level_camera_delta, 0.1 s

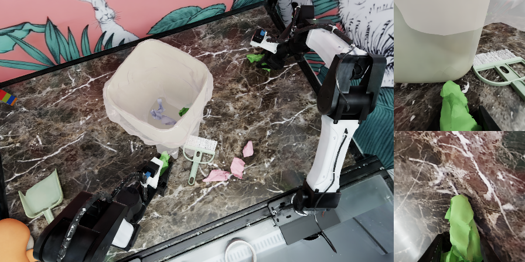R 239 736 491, -52 84 18, 33 1 94, 41. L -103 737 106, 46 33 83, 88 0 -48, 36. Camera 750, 0 96 28, 100 0 0

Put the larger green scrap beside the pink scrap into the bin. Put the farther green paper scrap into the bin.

R502501498499500500490 L500500500500500500489
